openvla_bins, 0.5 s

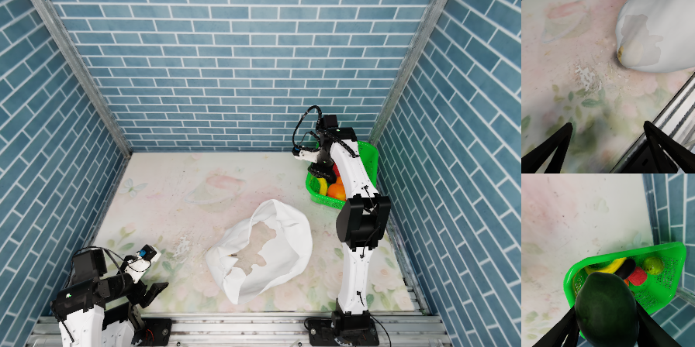R 220 -18 931, 2 34 94, 40 -87 30, 59. L -313 300 747, 43 9 90, 75 51 -42, 94. Camera 880, 1 -64 -77

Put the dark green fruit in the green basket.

139 122 133 130 130 126 51 128 128 128 128 128 128 255
